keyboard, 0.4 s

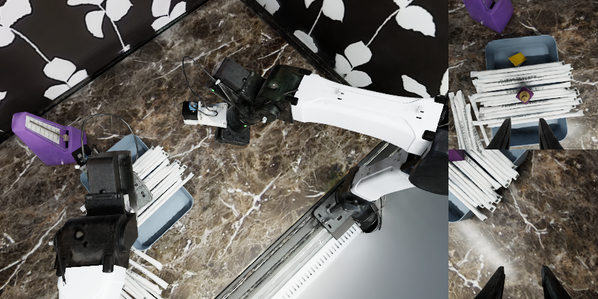R -7 636 240, -42 91 1, 6 1 100, 44. L -209 594 96, -30 87 39, 80 0 60, 30. Camera 781, 0 96 30, 100 0 0

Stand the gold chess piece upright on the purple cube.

-
